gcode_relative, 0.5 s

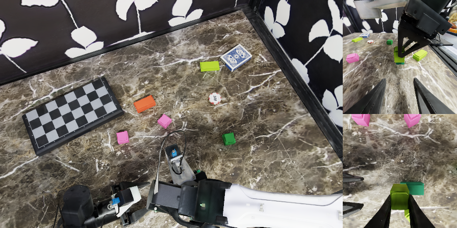R 216 -61 67, 40 2 -91, 3 -100 0, 31. L 220 32 50, 2 -97 -26, -100 -2 2, 55. Camera 137 -8 759, 37 -13 -92, -36 -93 -1

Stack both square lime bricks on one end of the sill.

T1 G91 G1 X-2.8 Y-0.5 Z-3.7 A-0.4 B0.4 C-0.6 S19.4
T2 G91 G1 X0.0 Y0.0 Z0.0 A0.0 B0.0 C0.0 S55.7
